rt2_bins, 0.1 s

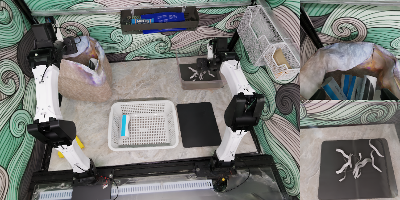R 512 -329 192, 57 -3 -82, -5 -100 0, 92. L 529 369 387, 85 14 -51, 16 -99 -2, 69. Camera -88 15 919, 49 -2 -87, -7 -100 -2

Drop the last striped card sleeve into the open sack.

0 108 128 132 128 132 127 1 112 111 128 128 137 126 64
